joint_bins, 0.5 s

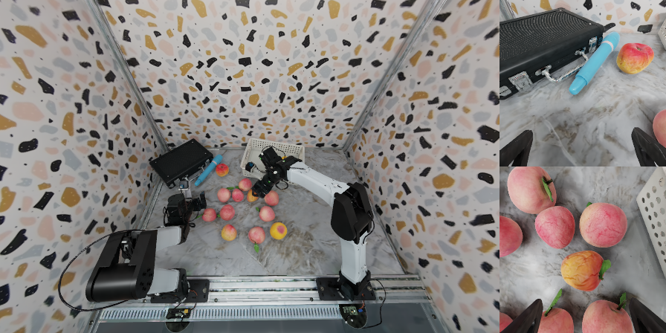R joints 35 120 101 -49 -14 -19, 382 7 108, 17 39 -90, 84 -54 -8, 84. L joints 2 84 18 41 1 -2, 365 316 81, 91 2 -42, 5 -100 5, 94. Camera -57 65 790, 64 -2 -77, -1 -100 2

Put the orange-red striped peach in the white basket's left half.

131 141 107 163 129 131 227 128 128 128 128 128 128 255
